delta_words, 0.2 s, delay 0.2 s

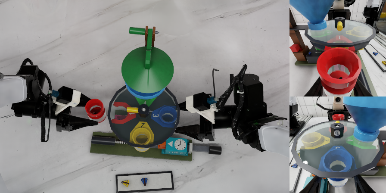R 92 757 277, -95 31 7, 8 0 100, 54. L -124 775 296, 98 21 -6, -6 1 -100, 46. Camera 853, 1 91 41, 100 -1 0

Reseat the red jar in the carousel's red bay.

R tipaway 0 open 1 L left 28 up 57 away 18 tipnear 2 ccw 7 tipright 3 close 46
